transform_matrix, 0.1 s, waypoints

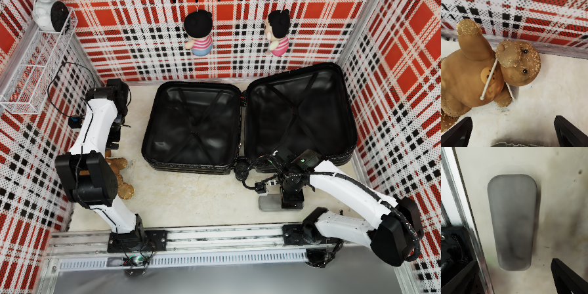R 118 -217 90, -1 0 -100, 100 -4 -1, 81. L 317 405 196, 4 54 -84, 99 10 11, 85. Camera -166 17 930, 50 -1 -86, -4 -100 -1
right matrix: 0.039 0.999 -0.010 0.118 0.999 -0.039 -0.004 -0.217 -0.005 -0.010 -1.000 0.090; gripper: 0.081
left matrix: -0.137 0.990 0.038 0.317 0.839 0.096 0.536 0.405 0.527 0.105 -0.844 0.196; gripper: 0.085

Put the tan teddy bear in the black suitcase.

right matrix: 0.041 0.999 -0.011 0.117 0.999 -0.041 -0.007 -0.217 -0.007 -0.011 -1.000 0.090; gripper: 0.082
left matrix: -0.419 0.897 -0.144 0.271 0.635 0.403 0.659 0.456 0.649 0.185 -0.738 0.219; gripper: 0.088
